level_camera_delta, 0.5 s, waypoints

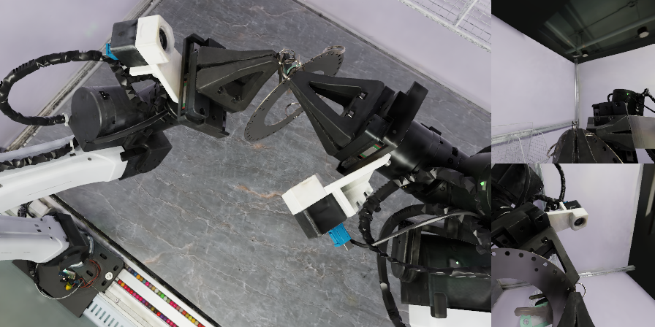R 55 310 163, -83 -12 55, 15 -99 0, 2. L 19 313 190, 76 -65 -2, -2 0 -100, 1. Camera 769, 0 96 27, 100 0 0

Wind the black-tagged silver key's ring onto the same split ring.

R499508506495502502498 L503512507494506494499
